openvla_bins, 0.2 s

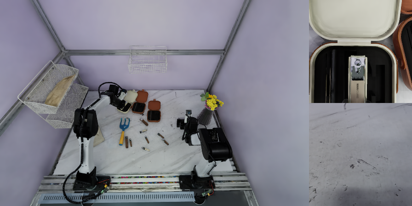R 234 122 980, 4 -39 92, 100 -1 -4, 94. L -257 19 1054, 21 26 94, 90 32 -29, 17. Camera 883, 0 -63 -78

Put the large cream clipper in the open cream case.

128 128 128 128 128 128 253 128 127 128 129 128 129 0
